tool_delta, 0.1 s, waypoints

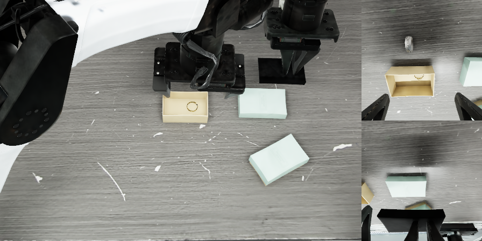R 185 638 430, 0 96 -26, 100 -1 -3, 11. L 37 670 402, 0 100 4, 100 1 -3, 86. Camera 733, 1 89 46, 100 -2 0

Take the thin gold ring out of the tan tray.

R499500500500500500496 L500498501501498500501
